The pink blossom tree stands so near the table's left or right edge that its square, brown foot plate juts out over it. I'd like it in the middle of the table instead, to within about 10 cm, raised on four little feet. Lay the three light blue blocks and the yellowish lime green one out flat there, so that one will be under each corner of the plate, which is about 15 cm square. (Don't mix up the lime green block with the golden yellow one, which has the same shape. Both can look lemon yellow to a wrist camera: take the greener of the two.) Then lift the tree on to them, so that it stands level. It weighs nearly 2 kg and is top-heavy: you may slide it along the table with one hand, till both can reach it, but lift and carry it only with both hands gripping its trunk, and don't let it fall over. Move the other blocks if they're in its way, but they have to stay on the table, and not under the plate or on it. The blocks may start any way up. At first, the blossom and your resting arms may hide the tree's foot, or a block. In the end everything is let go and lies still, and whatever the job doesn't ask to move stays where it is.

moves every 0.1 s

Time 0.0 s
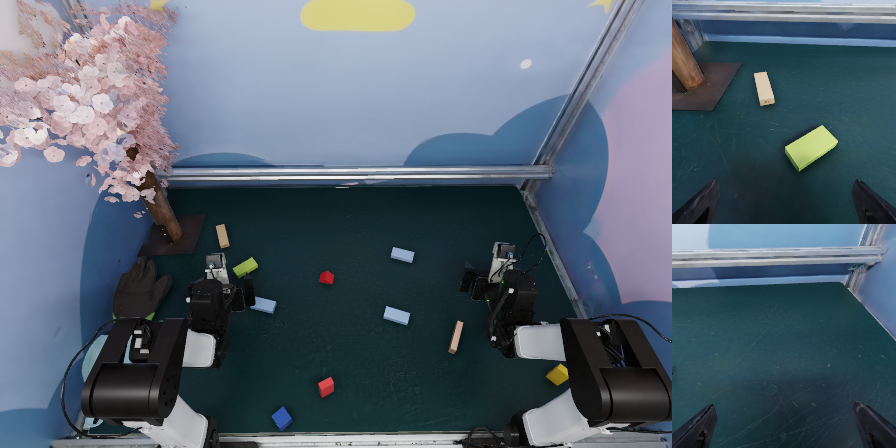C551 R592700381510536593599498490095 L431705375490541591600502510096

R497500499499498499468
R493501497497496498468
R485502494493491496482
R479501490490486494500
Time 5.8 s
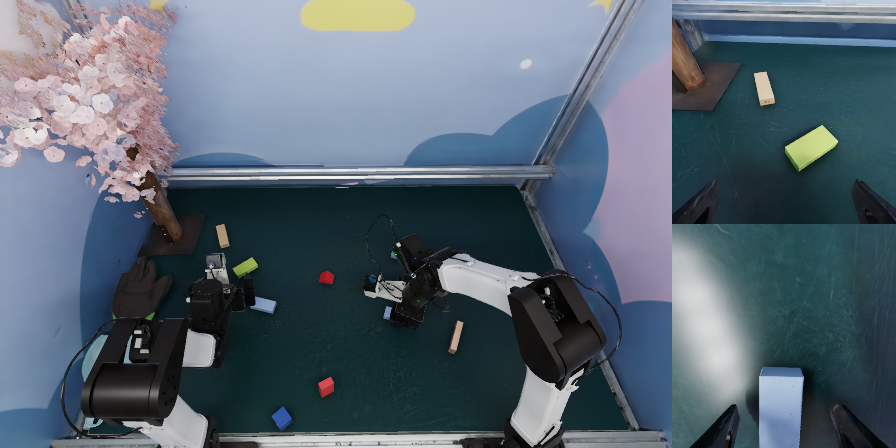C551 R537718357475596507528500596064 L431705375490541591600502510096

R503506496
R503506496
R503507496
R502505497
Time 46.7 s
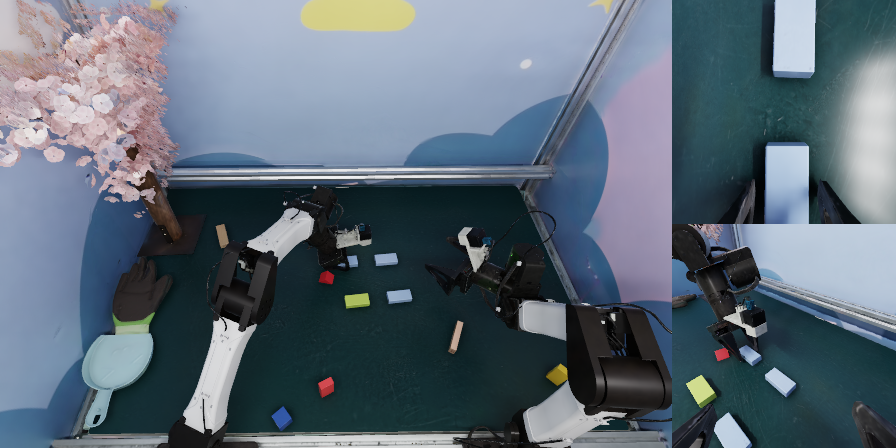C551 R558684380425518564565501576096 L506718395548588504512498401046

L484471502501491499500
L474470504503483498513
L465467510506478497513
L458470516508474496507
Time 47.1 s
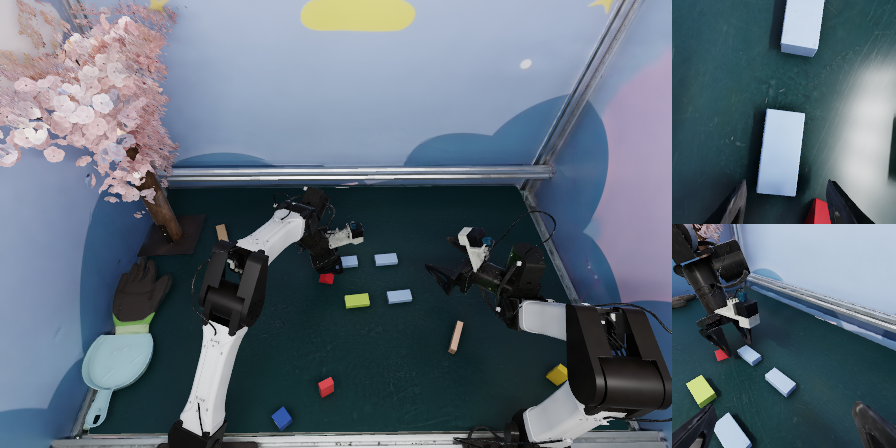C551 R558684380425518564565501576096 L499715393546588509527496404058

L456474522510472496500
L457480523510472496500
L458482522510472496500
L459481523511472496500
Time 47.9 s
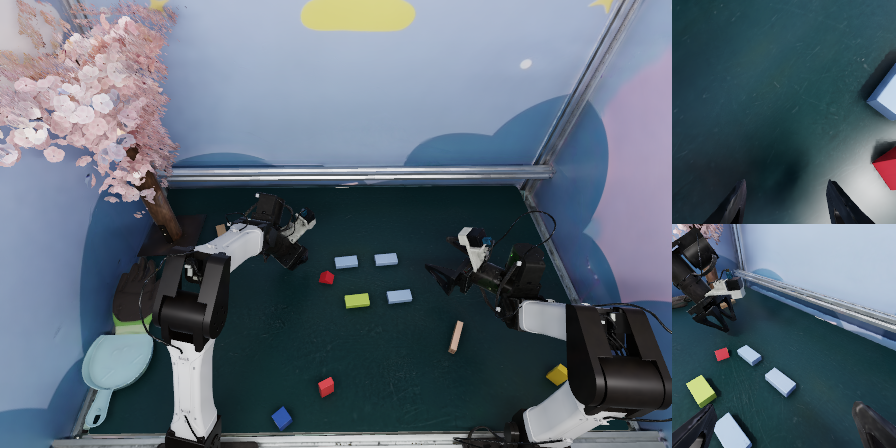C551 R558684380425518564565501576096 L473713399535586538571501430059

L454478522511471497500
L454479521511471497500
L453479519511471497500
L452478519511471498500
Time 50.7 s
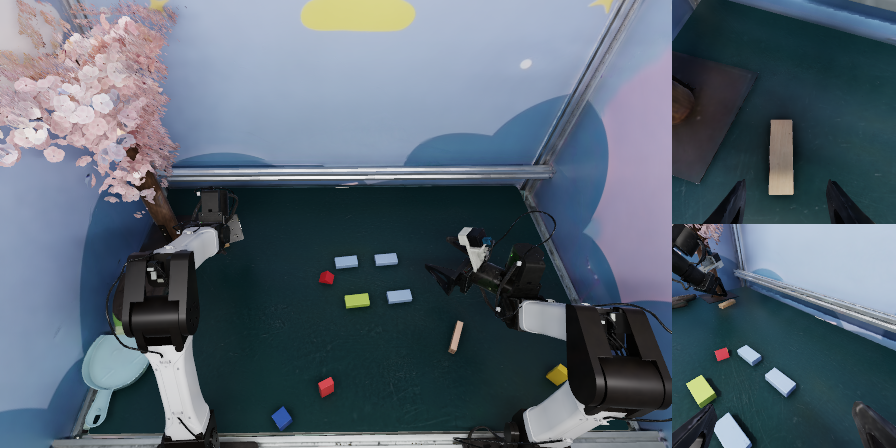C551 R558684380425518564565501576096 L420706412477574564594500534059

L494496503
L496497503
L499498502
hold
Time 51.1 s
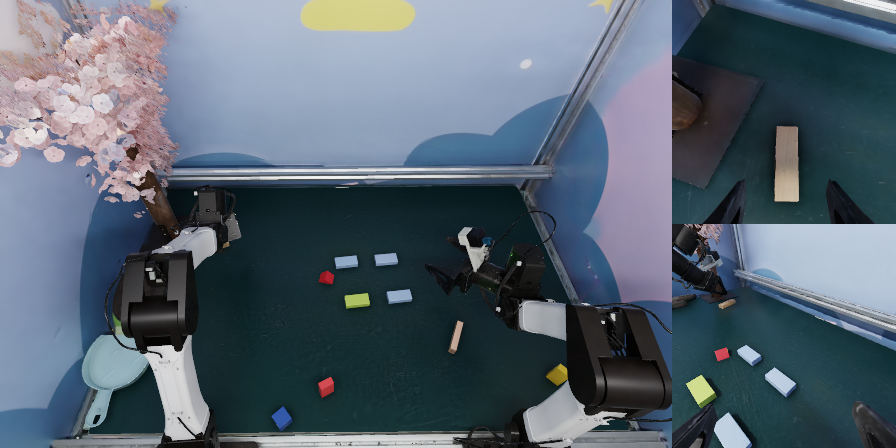C551 R558684380425518564565501576096 L418705413475572565594500535059

hold
hold
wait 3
L500509502
L499518504
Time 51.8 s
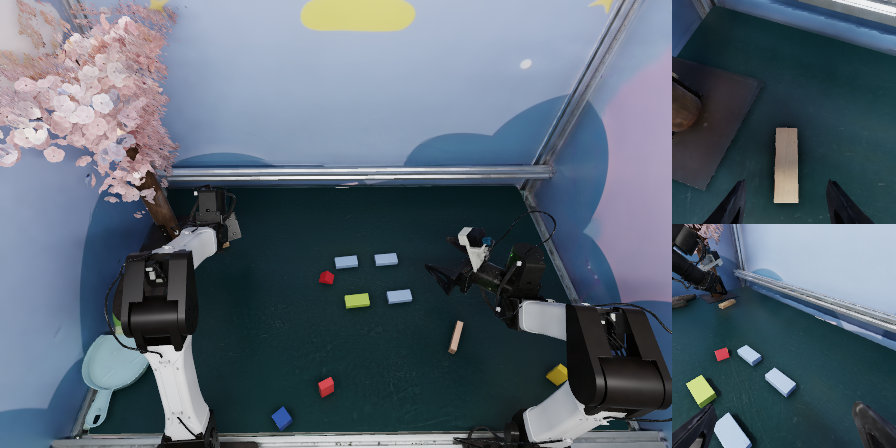C551 R558684380425518564565501576096 L418705413475572565594500535059

L499525507
L499527507
L498522506
L498515506
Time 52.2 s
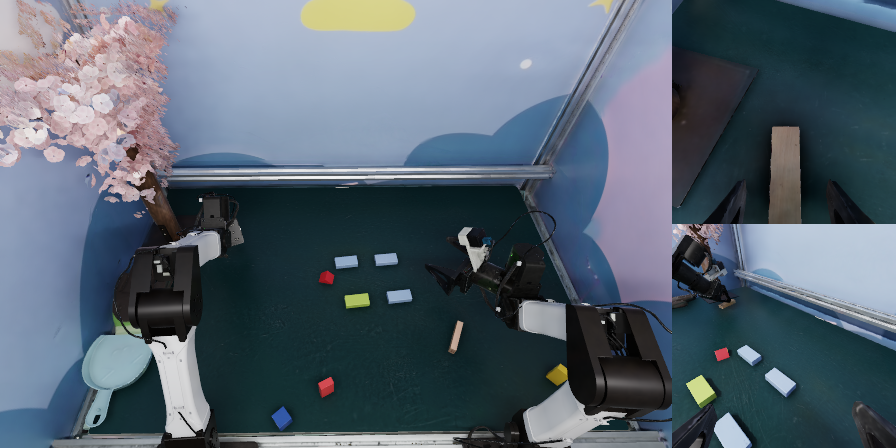C551 R558684380425518564565501576096 L418714415476573564594500535059

L498510506
L497508505
L497509505
L497509505
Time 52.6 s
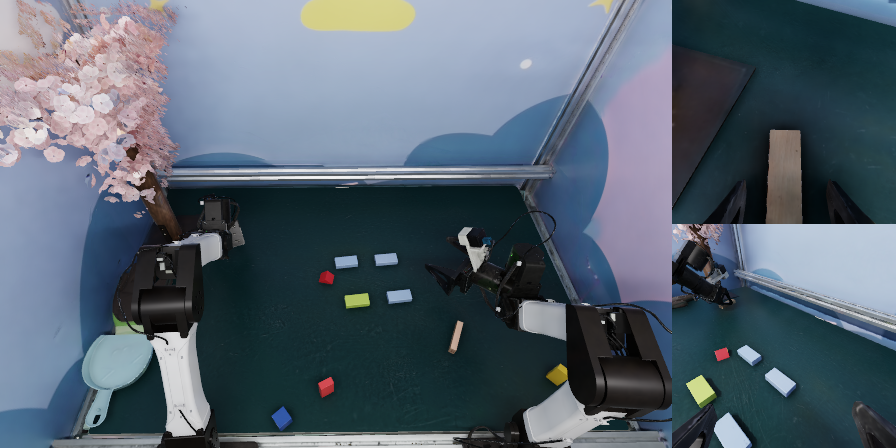C551 R558684380425518564565501576096 L418717416475572564594500535059

L497509505
L498506505
L498502505
L498500504
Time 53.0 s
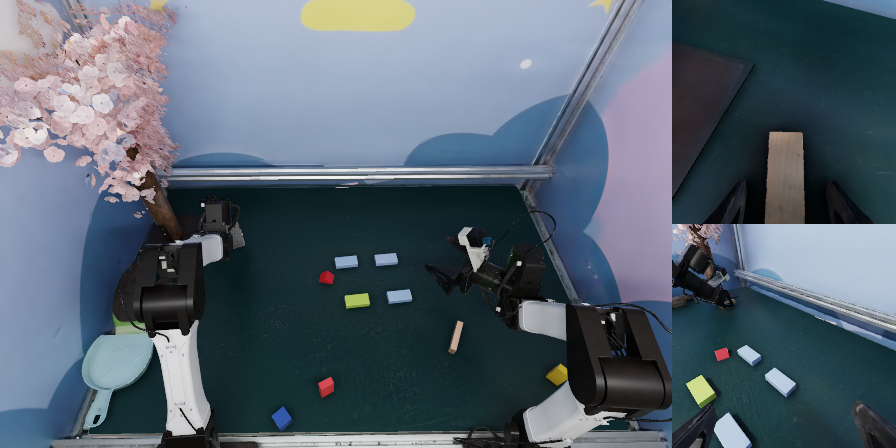C551 R558684380425518564565501576096 L417719417475572565593500536059

L498500502
L498500502
L499500502
L499500502
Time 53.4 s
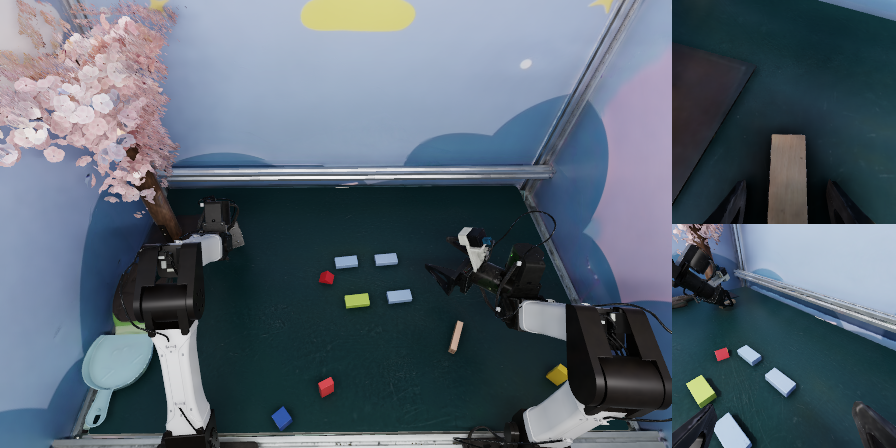C551 R558684380425518564565501576096 L417719417475572565593500536059

hold
hold
hold
hold
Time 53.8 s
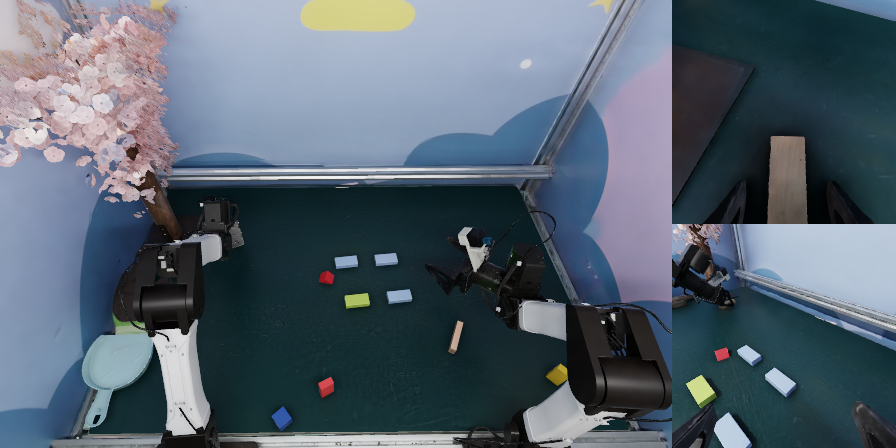C551 R558684380425518564565501576096 L417719417476572565594500535059

L500500500499500501460
L500501500499500501460
L500501499499500500462
L501502498499500500477
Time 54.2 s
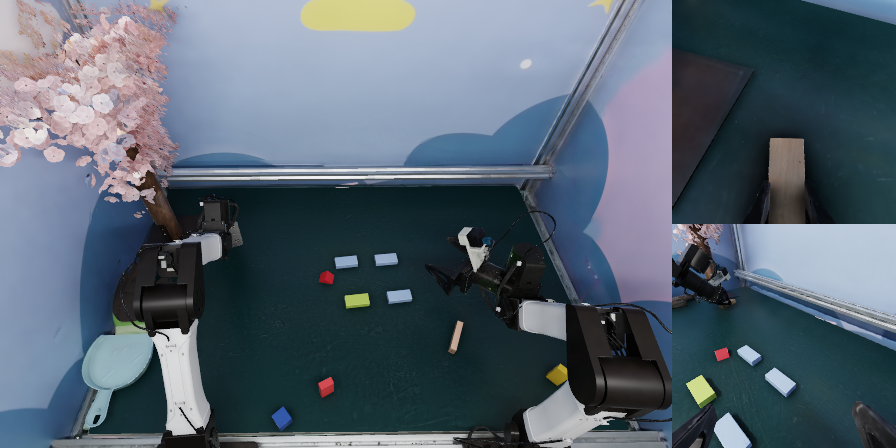C551 R558684380425518564565501576096 L417719418476572565594500535024

L501502498499500500478
L501502498499500500478
L501502498
L501496498
L500490498
L504479502
L508468506
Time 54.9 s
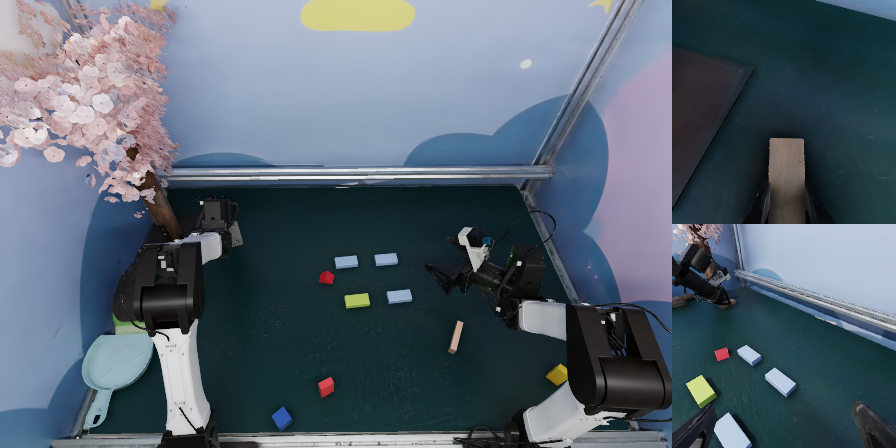C551 R558684380425518564565501576096 L417718418476573564594501535024

L517466517
L526468525
L529478525
L531495523
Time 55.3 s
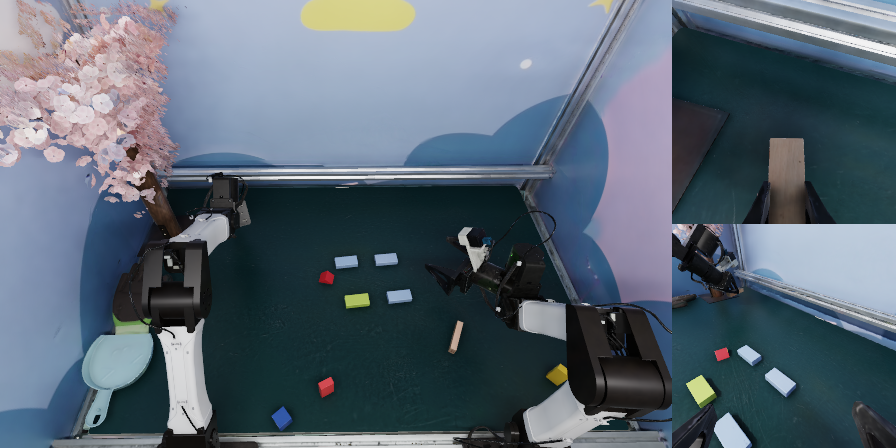C551 R558684380425518564565501576096 L424706428477570568595499532024

L528509520495497500490
L527510523495496500490
L520505516497496500490
L518505513498496500490
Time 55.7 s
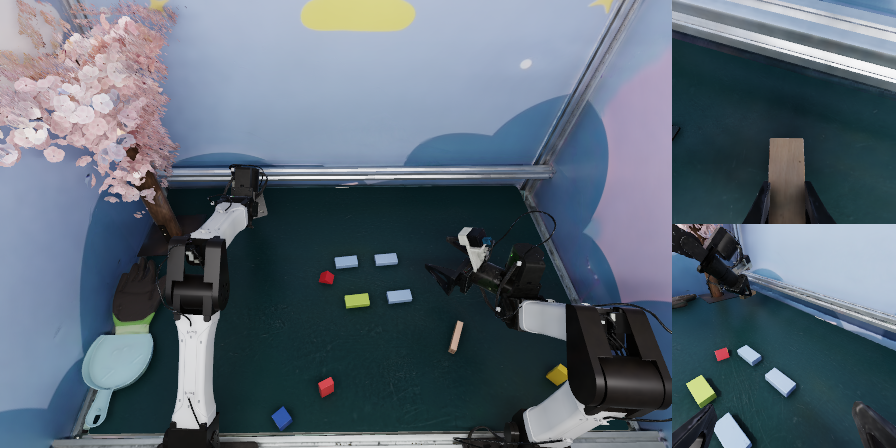C551 R558684380425518564565501576096 L434709436477572566595500532024

L515507511498496500490
L514508515499496500490
L511509508499497500490
L507513501498497500490
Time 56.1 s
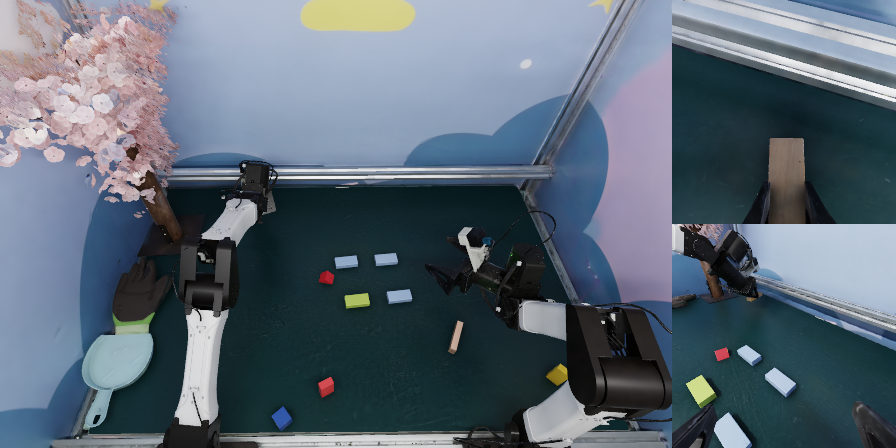C551 R558684380425518564565501576096 L438711441477572565594500533024

L503513499499497501490
L500512501
L501511502
L502509503
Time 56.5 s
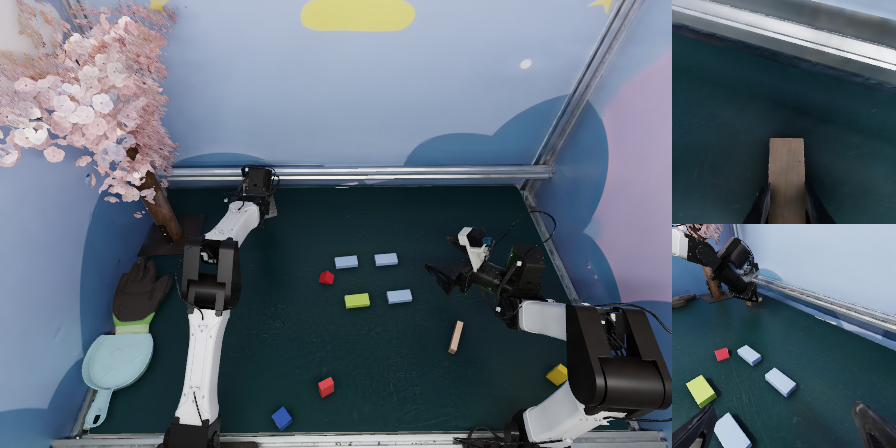C551 R558684380425518564565501576096 L438715440476574563594502534024

L502506503502498500490
L502506503502498499490
L502508502
L502509502
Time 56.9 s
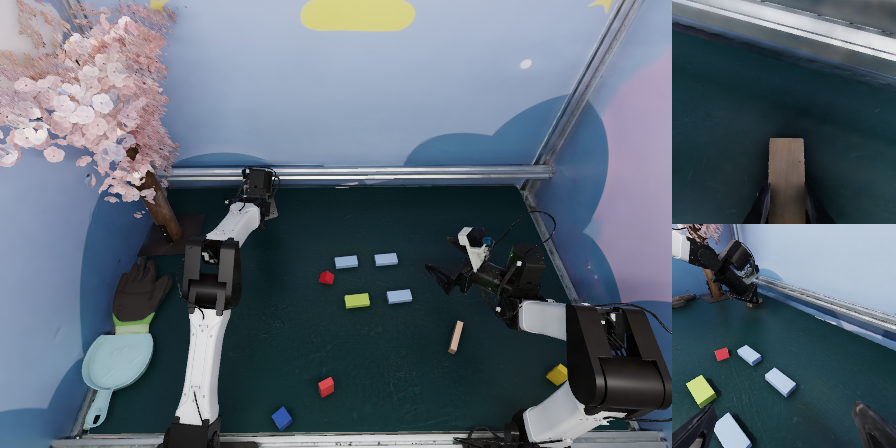C551 R558684380425518564565501576096 L438717441476573563594502534024

L502508502
L502507501
L502507500
L502506499
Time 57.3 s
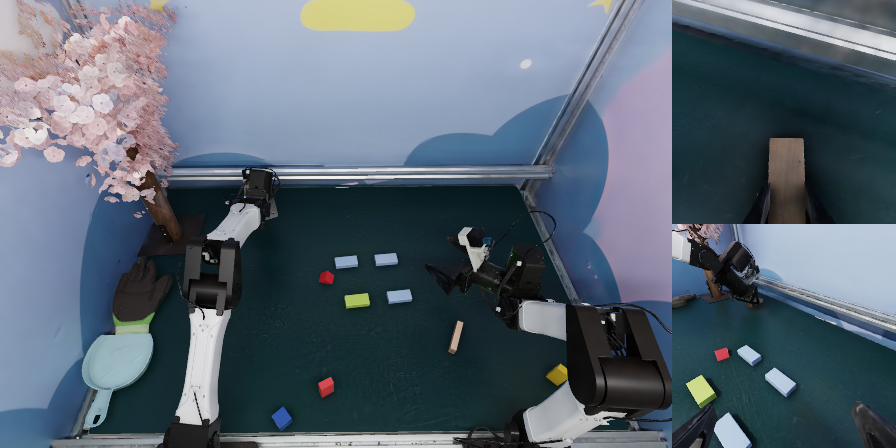C551 R558684380425518564565501576096 L438717441476573564594501534024

L502505500
L502505500
L502505499
L501505499
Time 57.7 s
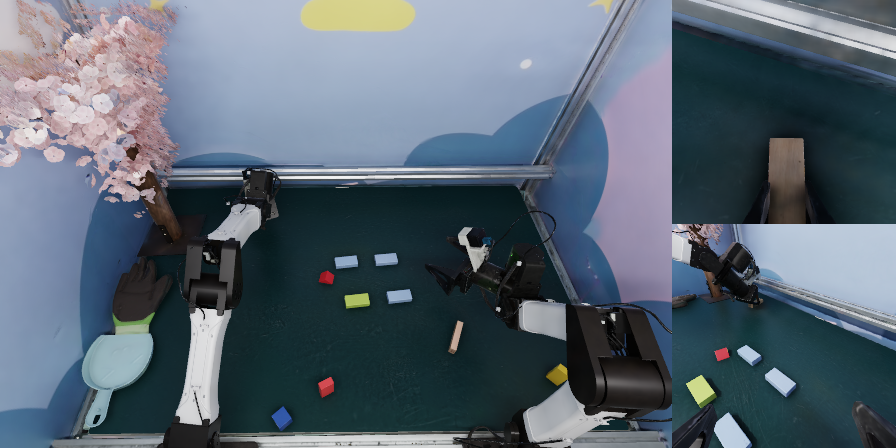C551 R558684380425518564565501576096 L439718441476573564594501535024

L500503499
hold
hold
hold
L499500500500500501520
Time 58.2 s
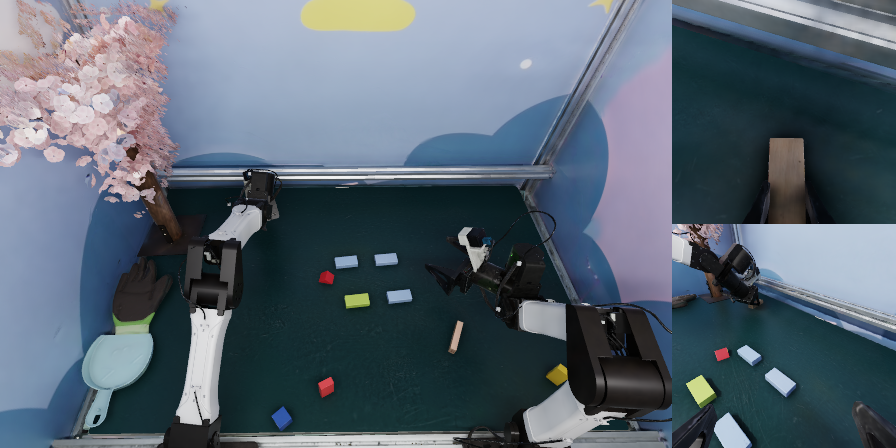C551 R558684380425518564565501576096 L439718441475573564594501535025

L500500500500500501520
L500501500500500500517
L500501499
hold
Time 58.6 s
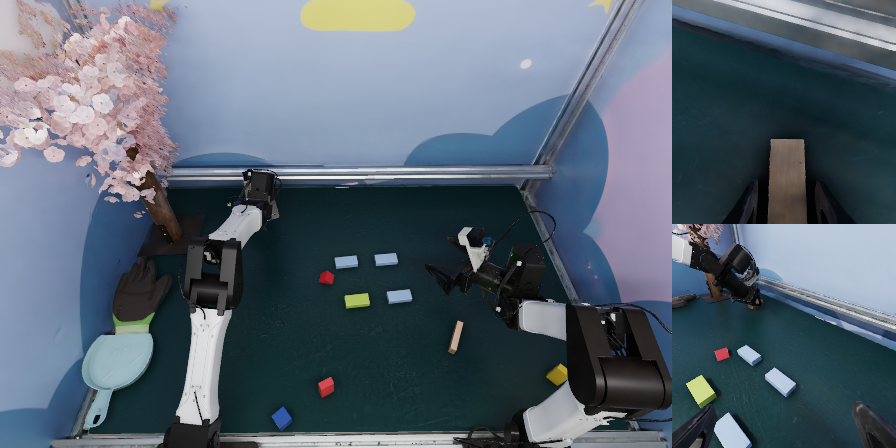C551 R558684380425518564565501576096 L438719441475572564593501536042

hold
L501494498
L502489496501501500500
L497478488505501502500
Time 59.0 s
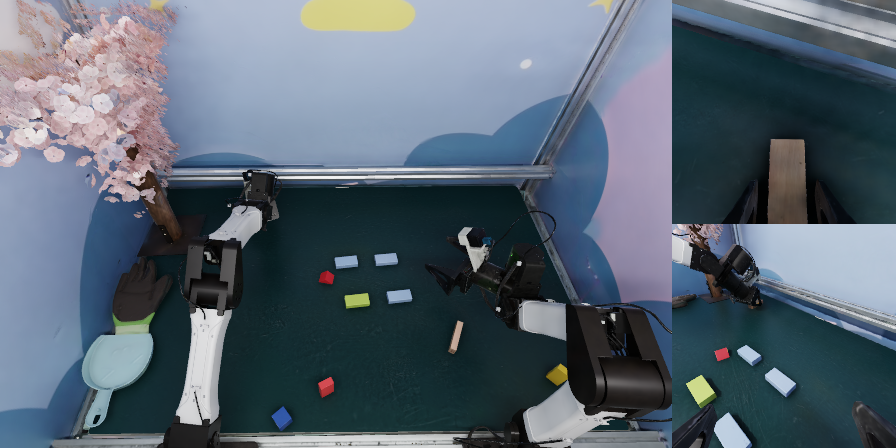C551 R558684380425518564565501576096 L438719441475571565593500536042

L492468480508501504500
L481463474511500505540
L472459479516501506540
L467455486521501506535
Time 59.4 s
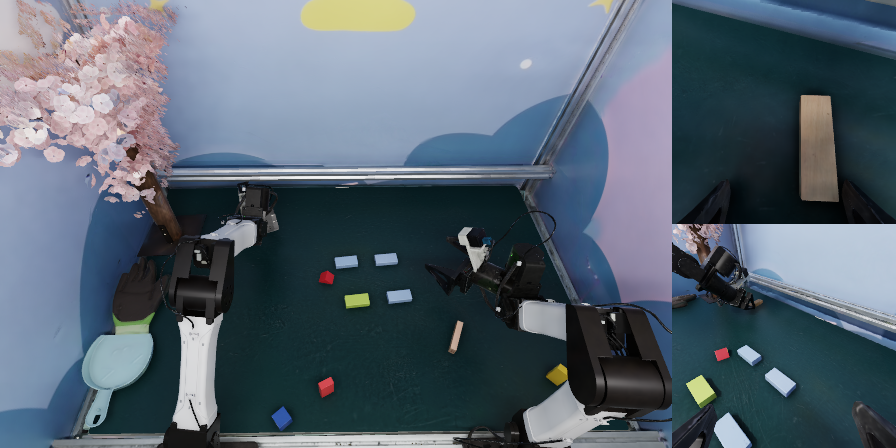C551 R558684380425518564565501576096 L435718429472569567594503535085

L460452490524501506515
L459449493525501506508
L461446494526501507500
L474446501524503505500
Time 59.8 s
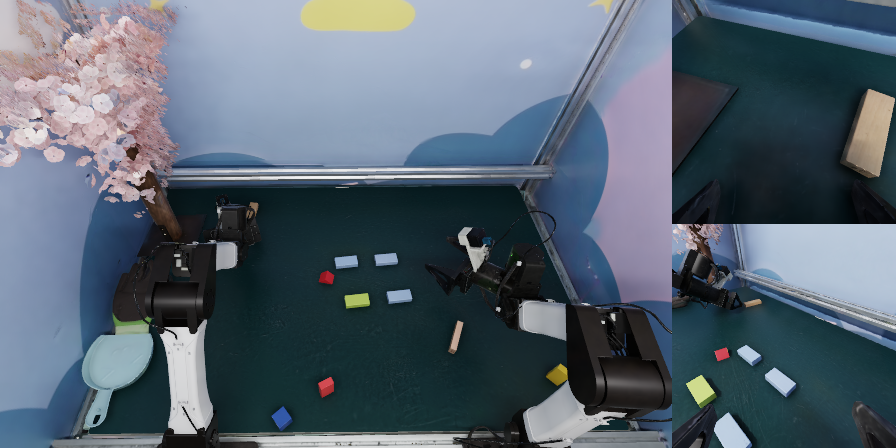C551 R558684380425518564565501576096 L421716420467558575592504538096

L476446500524503505500
L474448496524504506500
L468450489524504506500
L473452494522503506500
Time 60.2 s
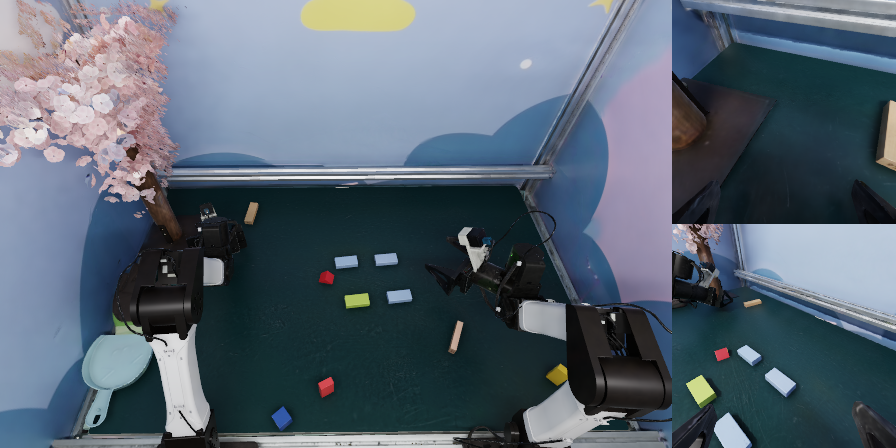C551 R558684380425518564565501576096 L411713415465546581592503538096

L473450496523504506500
L474448494524504507500
L471449488524505507500
L475451492521504507500
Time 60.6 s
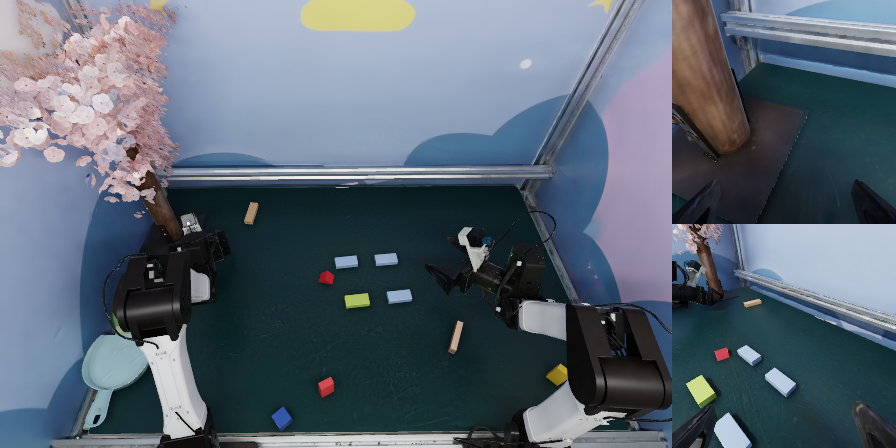C551 R558684380425518564565501576096 L402710409463534586592502539096

L476450493522504507500
L481450495521505507500
L484455493519505507500
L485459494517505507500
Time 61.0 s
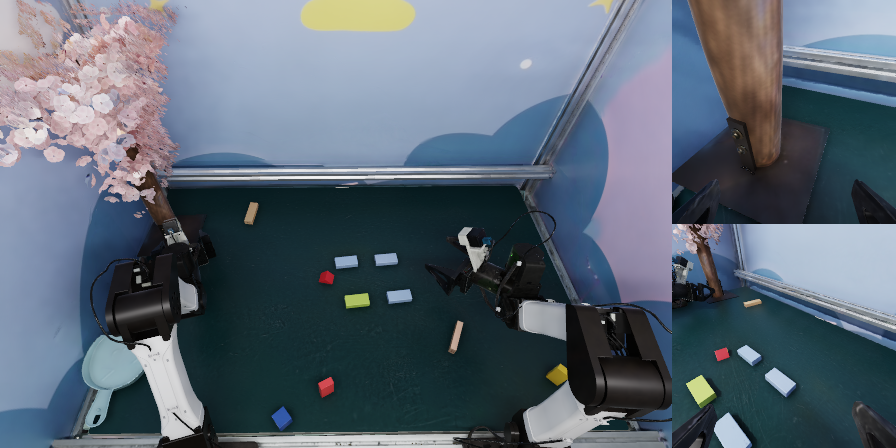C551 R558684380425518564565501576096 L394705405462522590592501539096

L487463495515504506500
L492467497513504506500
L494473498511504505500
L496477498509504505500
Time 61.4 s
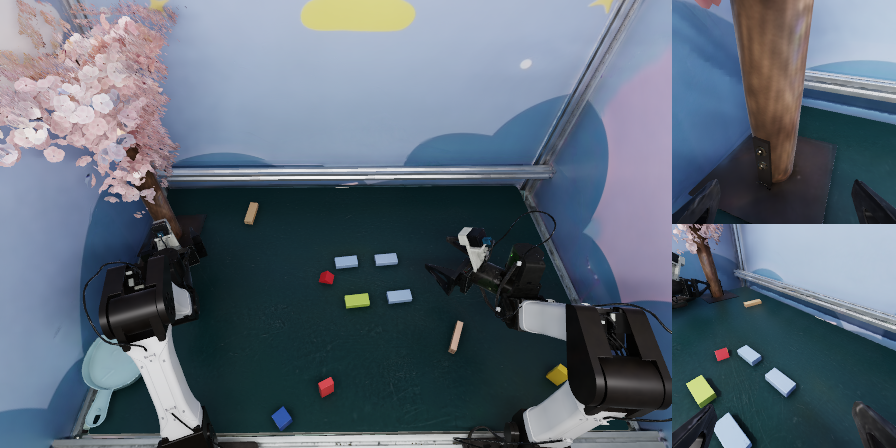C551 R558684380425518564565501576096 L390700403462512592592500539096

L495480497508504504500
L494484496507503504500
L494486496506503504500
L496488497505503504500
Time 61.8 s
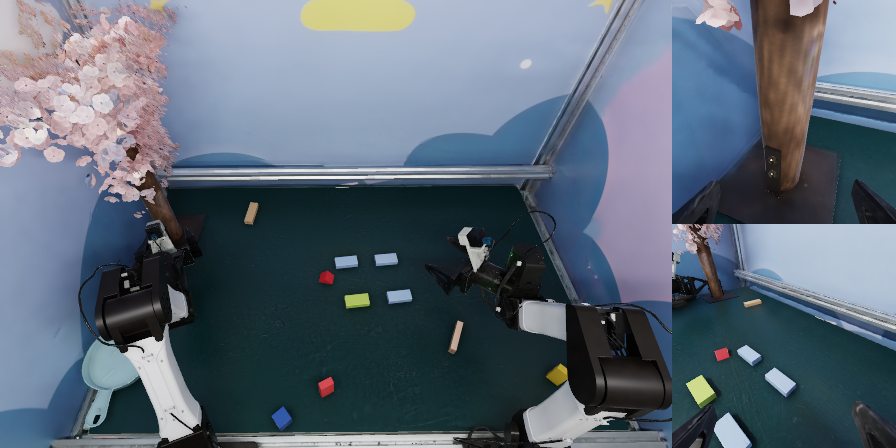C551 R558684380425518564565501576096 L388697402462507592592499538096

L499489499504503503500
L501490500504503503500
L501491501503503503500
L501492501503503503500
